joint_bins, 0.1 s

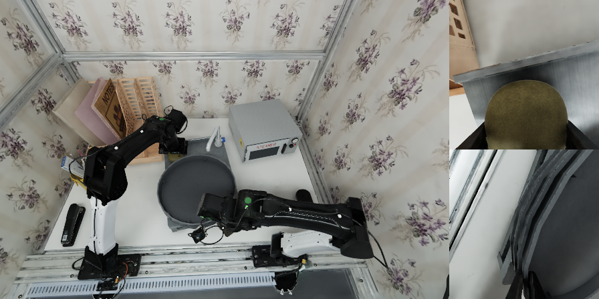R joints 73 66 58 -64 15 -50, 104 -87 160, 35 22 -91, 77 48 41, 5. L joints -29 125 110 -61 -6 -24, 430 93 102, 27 -1 -96, -6 -100 -1, 68. Camera -151 -71 844, 62 -6 -78, -7 -100 2

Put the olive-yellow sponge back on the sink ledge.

128 128 128 128 128 128 0 128 127 126 130 128 128 254
